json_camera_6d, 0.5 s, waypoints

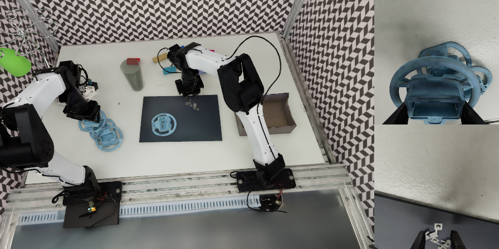R 11 -119 971, 2 46 89, 95 -28 12, 27. L -364 -20 862, 2 47 88, 98 16 -11, 59. Camera 836, -2 -46 -89
{"right": {"position": [0.011, -0.119, 0.971], "rotation": [-0.301, -0.841, 0.449, 0.953, -0.277, 0.120], "gripper": 0.027}, "left": {"position": [-0.364, -0.020, 0.862], "rotation": [0.191, -0.870, 0.455, 0.981, 0.158, -0.111], "gripper": 0.059}}

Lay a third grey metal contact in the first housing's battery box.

{"right": {"position": [0.009, -0.112, 0.980], "rotation": [-0.318, -0.826, 0.466, 0.947, -0.296, 0.121], "gripper": 0.028}, "left": {"position": [-0.364, -0.020, 0.862], "rotation": [0.190, -0.869, 0.458, 0.981, 0.157, -0.110], "gripper": 0.052}}
